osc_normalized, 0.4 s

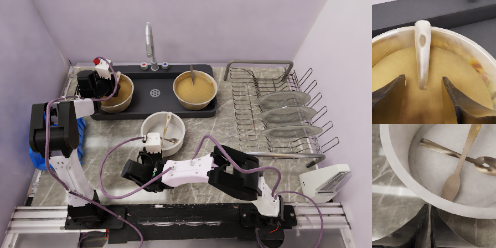R 231 112 46, 89 7 -45, 8 -100 0, 7. L 549 305 95, 90 -23 -37, -25 -97 -1, 45. Camera -121 9 860, 51 -3 -86, -2 -100 2

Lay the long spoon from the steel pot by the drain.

[0.000, 0.000, 0.000, 0.000, 0.000, 0.000, 0.86, 0.035, -0.007, -0.073, -0.006, 0.001, 0.003, -0.11]
